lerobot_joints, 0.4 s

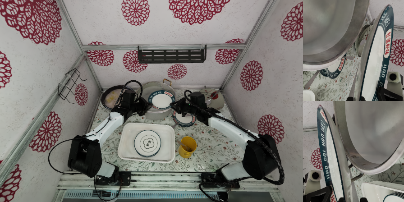R joints 26 87 63 -8 -23 78, 372 -47 229, 54 71 -45, -28 -36 -89, 13. L joints -17 85 62 -12 31 -74, 373 90 228, 52 -72 -47, 31 -35 88, 4. Camera -122 61 857, 64 3 -76, 2 -100 -2
{"right_j1.pos": 25.5, "right_j2.pos": 87.0, "right_j3.pos": 63.2, "right_j4.pos": -7.9, "right_j5.pos": -23.5, "right_j6.pos": 78.5, "right_grip.pos": 14, "left_j1.pos": -17.3, "left_j2.pos": 84.6, "left_j3.pos": 62.2, "left_j4.pos": -11.5, "left_j5.pos": 31.4, "left_j6.pos": -73.9, "left_grip.pos": 5}

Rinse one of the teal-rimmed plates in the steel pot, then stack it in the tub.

{"right_j1.pos": 24.2, "right_j2.pos": 84.6, "right_j3.pos": 61.5, "right_j4.pos": -12.0, "right_j5.pos": -24.7, "right_j6.pos": 77.5, "right_grip.pos": 36, "left_j1.pos": -17.4, "left_j2.pos": 83.8, "left_j3.pos": 62.6, "left_j4.pos": -9.7, "left_j5.pos": 31.9, "left_j6.pos": -74.7, "left_grip.pos": 0}
